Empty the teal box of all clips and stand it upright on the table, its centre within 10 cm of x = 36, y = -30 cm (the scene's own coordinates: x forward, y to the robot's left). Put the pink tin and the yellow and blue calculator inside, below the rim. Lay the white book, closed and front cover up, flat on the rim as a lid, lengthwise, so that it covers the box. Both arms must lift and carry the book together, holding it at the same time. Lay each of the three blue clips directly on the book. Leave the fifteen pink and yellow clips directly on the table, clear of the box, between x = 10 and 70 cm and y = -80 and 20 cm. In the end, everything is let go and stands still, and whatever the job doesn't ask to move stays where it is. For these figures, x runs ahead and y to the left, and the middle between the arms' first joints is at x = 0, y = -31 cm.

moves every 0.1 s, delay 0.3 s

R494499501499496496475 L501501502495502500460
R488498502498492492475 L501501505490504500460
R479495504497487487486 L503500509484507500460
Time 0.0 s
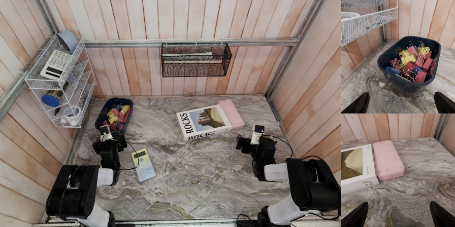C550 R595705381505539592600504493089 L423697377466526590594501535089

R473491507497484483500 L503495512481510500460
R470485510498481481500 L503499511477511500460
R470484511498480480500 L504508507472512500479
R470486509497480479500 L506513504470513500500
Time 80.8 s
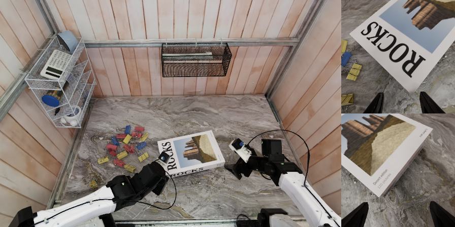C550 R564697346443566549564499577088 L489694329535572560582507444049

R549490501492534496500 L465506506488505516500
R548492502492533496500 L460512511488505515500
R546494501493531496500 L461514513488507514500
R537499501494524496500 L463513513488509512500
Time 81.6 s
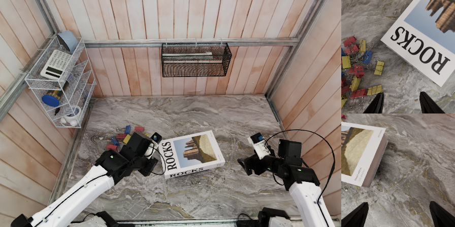C550 R579687345464569563588503548088 L478682339526583549579511439049

R522501503499511495500 L468515511488510509500
R518500503499509495500 L468515511488510508500
R512500503500506496500 L468514511488509508500
R507500502500504497500 L467514510488509508500
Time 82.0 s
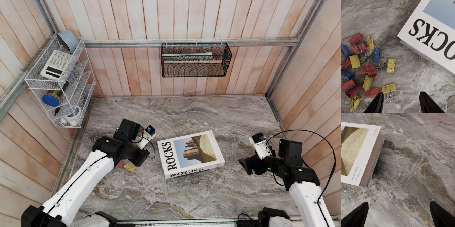C550 R580688345466570563590504544088 L469684347523588541574511434049

R504500501 L468514510487509507500
R502500501 L467514509487508507500
L467515508487508507500
L467515507486508507500
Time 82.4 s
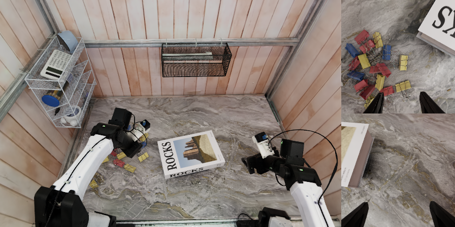C550 R585688345474572564593501537088 L459686356519593533569511428049

L467515506486507506500
L467515506485507506500
L466515504485507506500
L466514504485507507500
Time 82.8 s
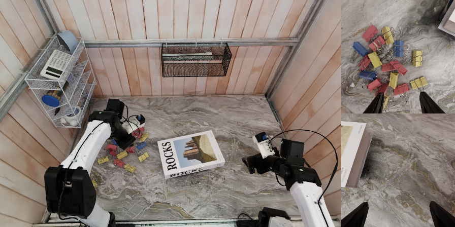C550 R585688345475572564593500536088 L451688364515595526564511424049

L465515503484506507500
L464515502484506508500
L464516501483505507500
L471514492485504506500
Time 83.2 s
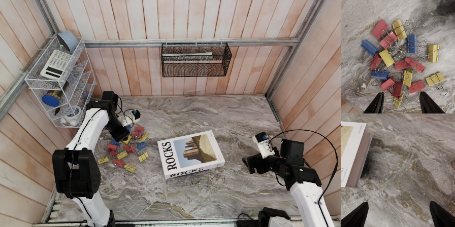C550 R585688345475572565593500536088 L443690373512597520559509420049

L474513489485503505500
L476512487485503505500
L477511490486503504500
L477513489486502504500
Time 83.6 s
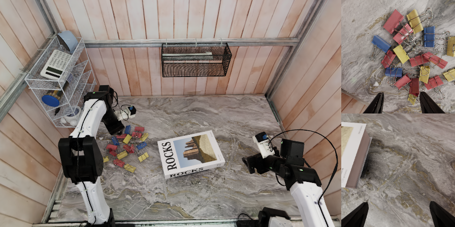C550 R585688345475572565593500536088 L434692381507599514554508416049

L482512483486501503500
L484511482487500502500
L485511483487500502500
L483511485488500502500
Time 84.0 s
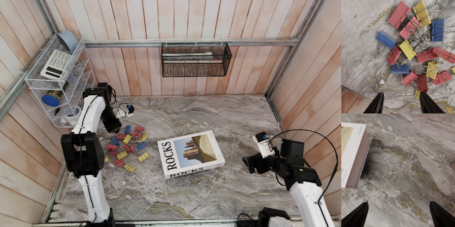C550 R585688346475572565593500536088 L430692385504599510551507414049

L482512486488500502500
L482512484487500502500
L484511484487500502500
L487511482488500502500
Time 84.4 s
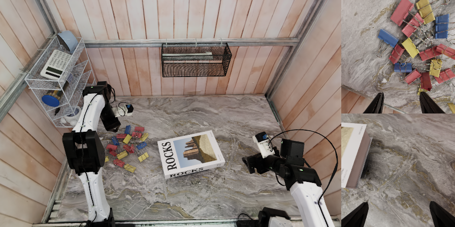C550 R585688346475572565593500536088 L429693386502600509549506413049

L489511479488499501500
L490510478488499501500
L490510479489499501500
L490510480489499501500
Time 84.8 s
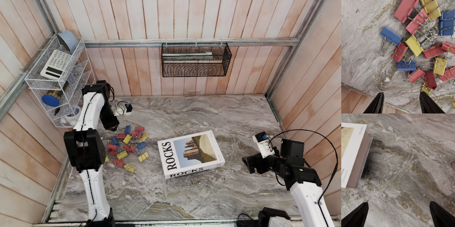C550 R585688346475572565593500536088 L427693388501600507548506413049

L491510482491499500500
L495508486492499500500
L498505490495500500500
L501503494497500500500
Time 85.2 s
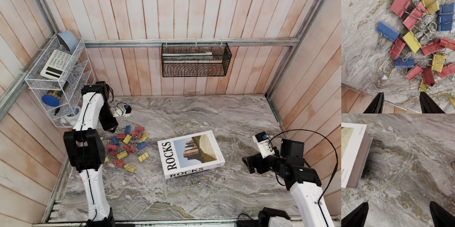C550 R585688346475572565593500536088 L425694385500600503549502413049

L502502497
L502501499
hold
L501498502
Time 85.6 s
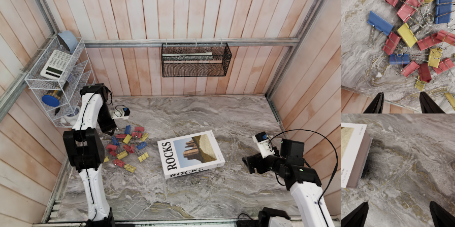C550 R585688346475572565593500536088 L424695383500600498549498413049

L501498502
L500498501
L500498502
L500498501
L500498501
L500498501
L500498501
L500498501
L500498501
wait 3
L500506500
L498513500502500500500
L498521499
L497521502504500500500
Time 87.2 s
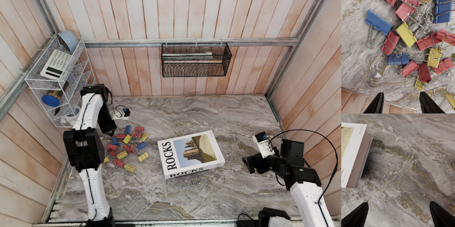C550 R585688345475572565593500536088 L424696382500600497549497413048

L497512506506500500500
L497508508506500500500
L497506507505500500500
L497506505504500500500
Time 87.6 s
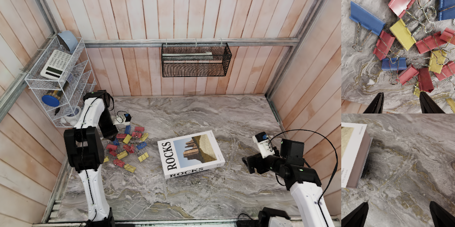C550 R585688345475572565593500536088 L424705380500600494549495413048

L498506503
L498503503
L498502503
L498503502
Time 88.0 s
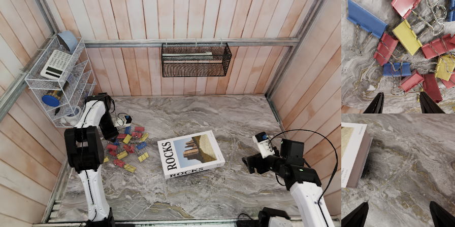C550 R585688345475572565593500536088 L424708381500600496549497413048

L498505501501500500500
L498505501
L498502501
L498502500
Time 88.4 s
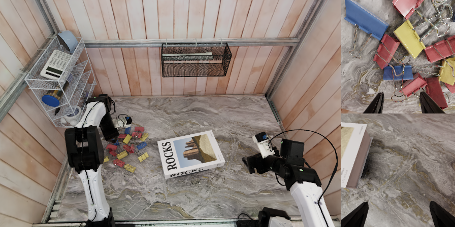C550 R585688345475572565593500536088 L424711381500600497549498413048

L498501499
L498500499
L498500499
L498499500
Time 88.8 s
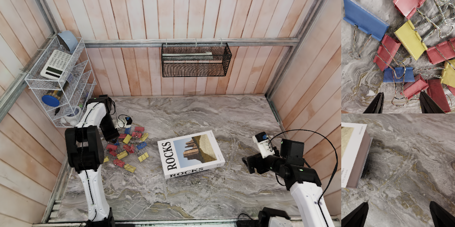C550 R585688345475572565593500536088 L424712382500600498549498413048

L498499500
L498499500
hold
hold
hold
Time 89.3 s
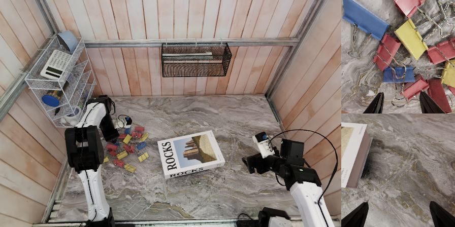C550 R585688345475572565593500536088 L424712382500600498550498413048

hold
L501499500500500500460
L500499500500500500460
L500499500500500500479
L501499500500500500489
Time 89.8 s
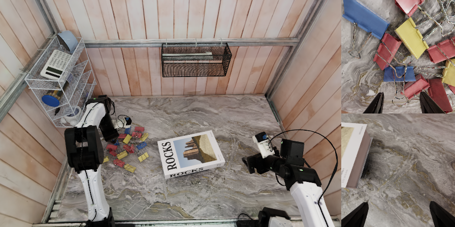C550 R585688345475572565593500536088 L423712382500600498549498413039

L500499500500500500489
L500499500500500500489
L501493500
L500487500
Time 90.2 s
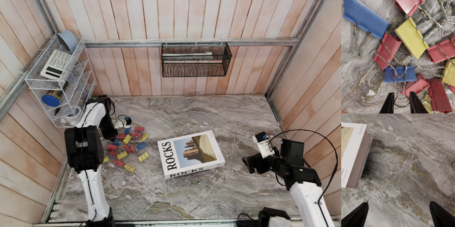C550 R585688345475572565593500536088 L423712382500600498549498413020

L500478500
L500471500
L501468499
L501467497
L501470496
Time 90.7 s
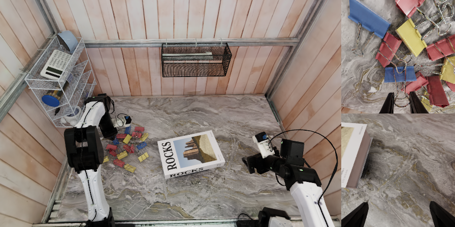C550 R585688345475572565593500536088 L423710382500600498549498413020

L501474495
L501483494
L501492494
L501498495
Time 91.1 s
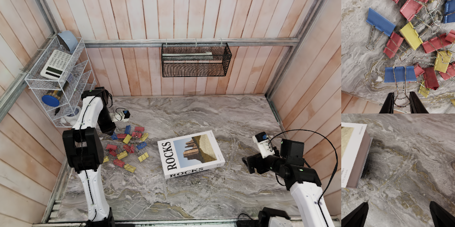C550 R585688345475572565593500536088 L423700383500600500549500413020

L501499497
hold
hold
hold
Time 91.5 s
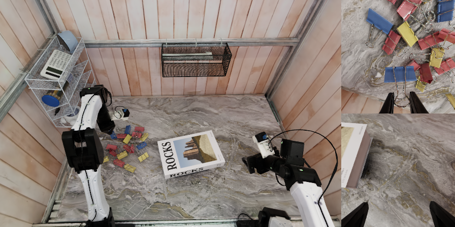C550 R585688345475572565593500536088 L423697382500600498549499413020

hold
hold
hold
hold
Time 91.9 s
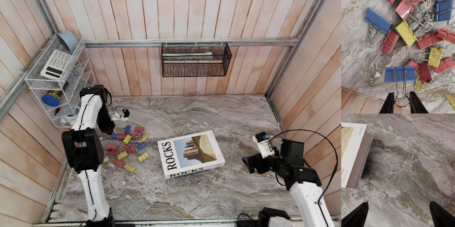C550 R585688345475572565593500536088 L423696381500600498549498413020

L508498500500501499490
L516496498501503498490
L529492496501505497490
L540489493502507495490
L549488490502508494490
L538492490501506494490
L536494491501505494490
L537495492500504494490
L543494490500505494490
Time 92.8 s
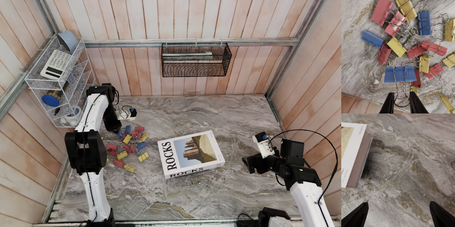C550 R585688345475572565593500536088 L434692380503600501541499409020

L537495492501504495490
L536494491501503495490
L533494492501503495490
L535494493501503494490
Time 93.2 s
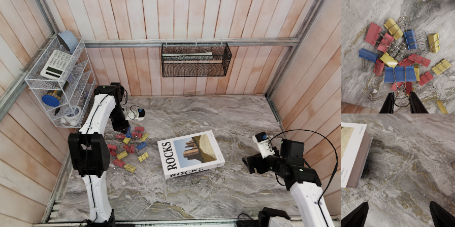C550 R585688345475572565593500536088 L445690379507600502534499406020

L537494492501504494490
L540493492501504494490
L540492492501504494490
L540493493501504494490
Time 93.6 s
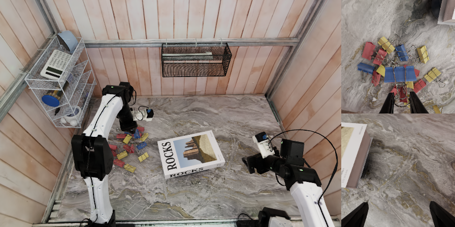C550 R585688345475572565593500536088 L455687377511599503528500404020

L539492494502504494490
L543492494502504493490
L546492494503505493490
L549491494503505492490
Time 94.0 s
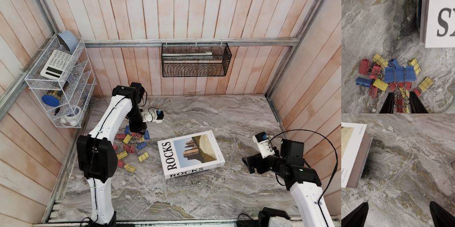C550 R585688345475572565593500536088 L466686375515599502522499402020

L539493497503503493490
L536494498503503493490
L535496500503503494490
L538496499503503493490
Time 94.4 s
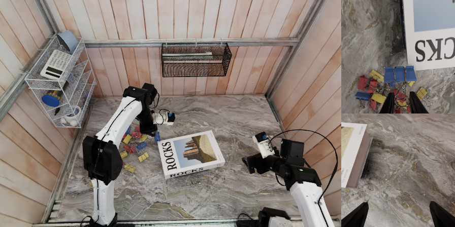C550 R585688345475572565593500536088 L479684371519598502514499401020

L543497499503504493490
L544500498501504493490
L544501499501504493490
L544505500500504494490
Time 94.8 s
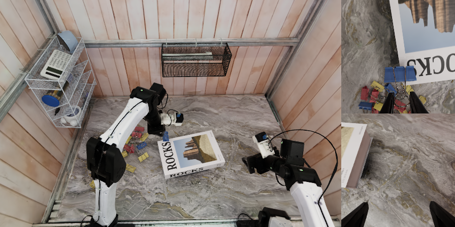C550 R585688345475572565593500536088 L490681369524597504507502400020

L544509499499505495490
L544510499499505495490
L544509498499505495490
L543508497499504494490
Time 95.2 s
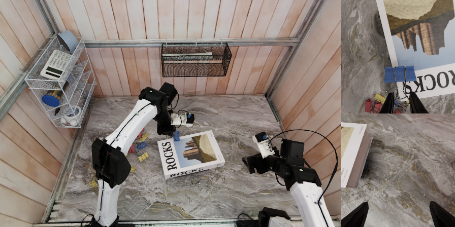C550 R585688345475572565593500536088 L500678368530595506501506400020

L544507497499504494490
L543511497499504495490
L542515498499504496490
L537524498498502497490
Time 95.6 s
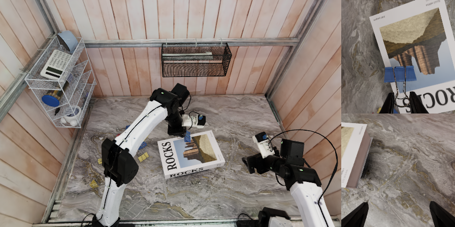C550 R585688345475572565593500536088 L513677366534594505493508401020

L534530499498500498490
L526532502498499498490
L520535503498498499490
L515532505498498499490
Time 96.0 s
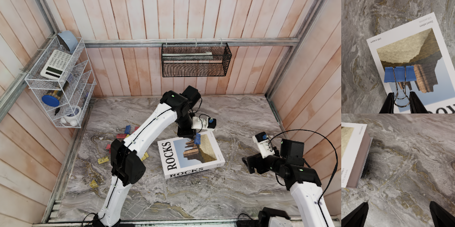C550 R585688345475572565593500536088 L523677364537593504488509401020

L512526505498498499490
L511518505499498498514
L510516504499499498512
L509516503498499499509
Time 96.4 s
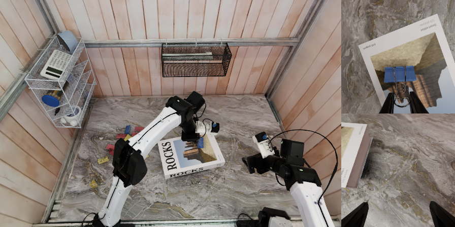C550 R585688345475572565593500536088 L527684363537593503488508401020

L508513502
L508513502
L508513501
L507511501
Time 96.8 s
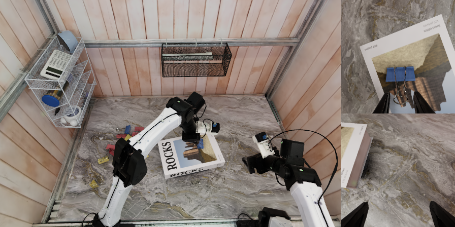C550 R585688345475572565593500536088 L528685364538592504488509401032

L505509500
L503497499
L502485499
L498477500500496500521
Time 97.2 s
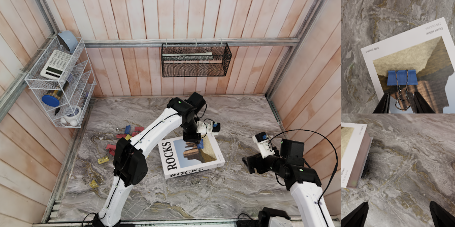C550 R585688345475572565593500536088 L529686365539592504489509401032

L491476497498493502521
L482487496496486504511
L475494498495481505500
L468501501495476506500
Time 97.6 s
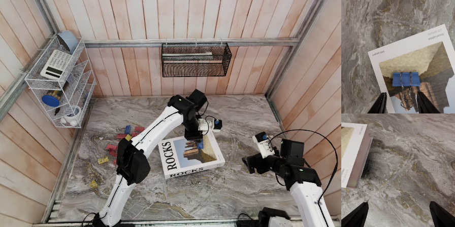C550 R585688345475572565593500536088 L530682366541591505491510401046

L466493504498473505500
L467484509502471503500
L467481512504470502500
L467484512504469503500
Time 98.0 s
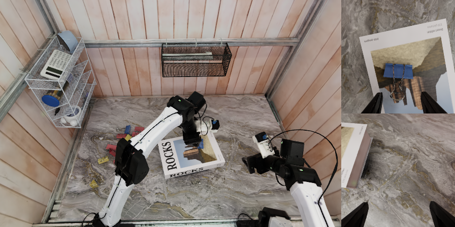C550 R585688345475572565593500536088 L526685363534594502506500400052

L467488512503469503500
L466490512502469504500
L465490512502469504500
L464489511502469504500
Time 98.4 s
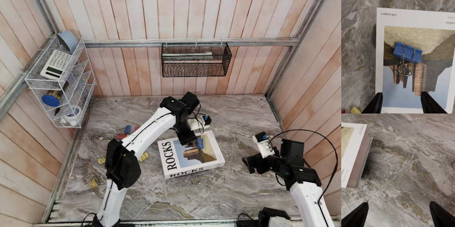C550 R585688345475572565593500536088 L517684364529595509532499405052

L464489509502470504500
L464488509502470504500
L464488508501470505500
L462489507501470505500
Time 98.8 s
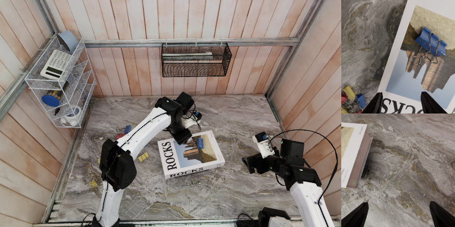C550 R585688345475572565593500536088 L510685365522597513554499416052

L460491504500469506500
L460491503500469506500
L459490502500470506500
L459490502500470507500
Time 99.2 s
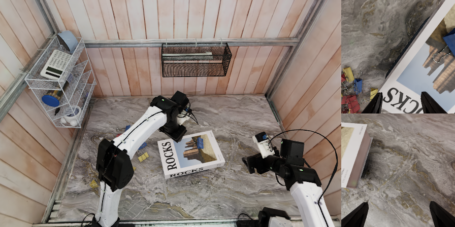C550 R585688345475572565593500536088 L503685368515598516575499433052

L459491501499470507500
L459491501499470507500
L459491501499470507500
L460491502500470507500
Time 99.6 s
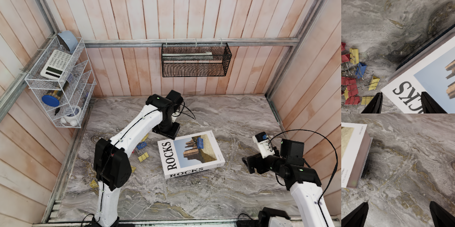C550 R585688345475572565593500536088 L494685369506599516591501460052

L460491502500470508500
L461491502499470508500
L461493503499470508500
L461497502497470509500
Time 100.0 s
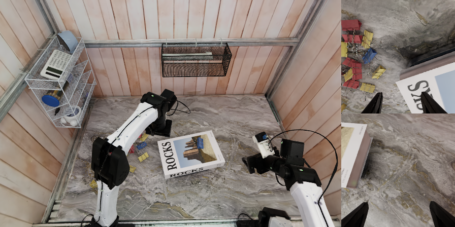C550 R585688345475572565593500536088 L486686370499599513598503483052

L460501500496471509500
L463505499495471510500
L466507498495471510500
L472512498496471510500
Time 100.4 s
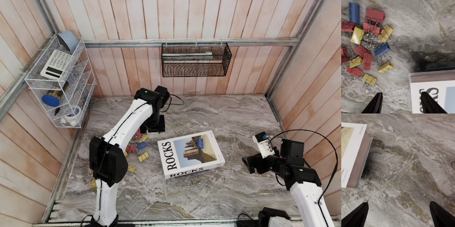C550 R585688345475572565593500536088 L477684372493599510599506514052

L477517497496471510500
L480519496496475509500
L481519496496480508500
L481518495496484508500
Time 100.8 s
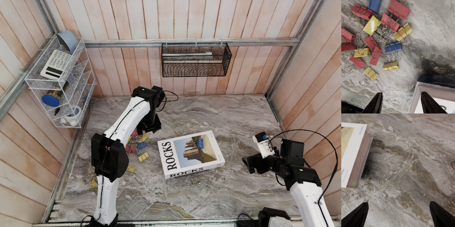C550 R585688345475572565593500536088 L471687373488599504592510537052

L483514497497488507500
L485512498498492507500
L486511498499495506500
L485511497498496506500
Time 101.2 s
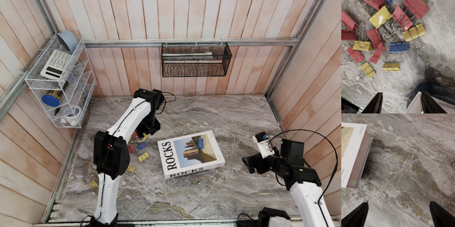C550 R585688345475572565593500536088 L469692372485599498582514555052

L485510498499497506500
L485508499499498506500
L485507499499498506500
L486503498499499506500
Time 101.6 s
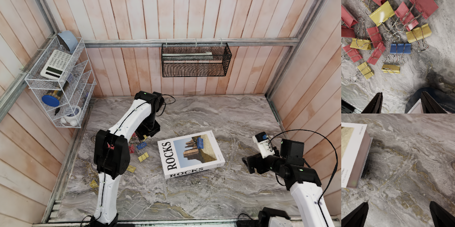C550 R585688345475572565593500536088 L469697372484599496579515560052

L486501498499499506500
L486500497499499506500
L486500497499499506500
L486500496499499506500
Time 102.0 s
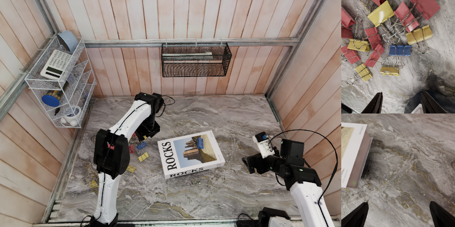C550 R585688345475572565593500536088 L468698372484599496578515560052

L487499497499499505500
L491498497499499504500
L495497497
L498497497
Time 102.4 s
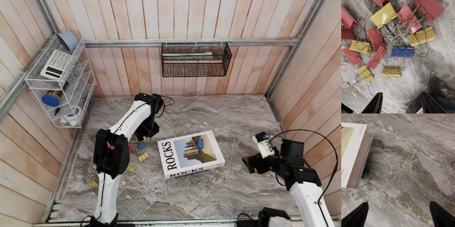C550 R585688345475572565593500536088 L467699372482598495578517561052

L500497498
L501498499
L501498500
L502498501
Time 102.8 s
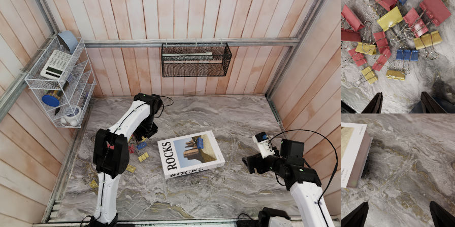C550 R585688345475572565593500536088 L465699372479598495576520561052

L502498501
L502498501
L502498501
L502498501
L501499501
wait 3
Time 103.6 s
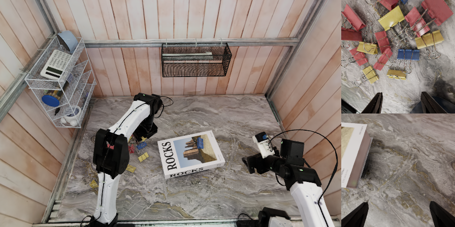C550 R585688345475572565593500536088 L464699371478597494576521561052

L502504503497500499500
L504509505494500499500
L505518506490500499500
L503530503485501500500
L499537497484501501500
L497534493487501501500
